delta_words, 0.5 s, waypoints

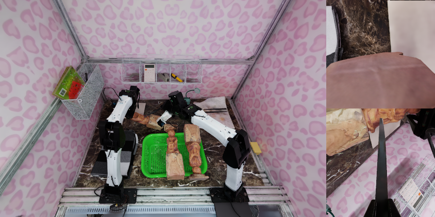R -6 642 552, -53 58 62, -67 -73 11, 15. L -245 747 584, -31 93 21, 14 -17 97, 53. Camera 889, -1 76 65, 100 1 0

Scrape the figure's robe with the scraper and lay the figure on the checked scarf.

R left 15 up 27 near 13 tipaway 2 ccw 1 tipleft 1 close 15 L right 2 near 1 tipaway 0 close 39
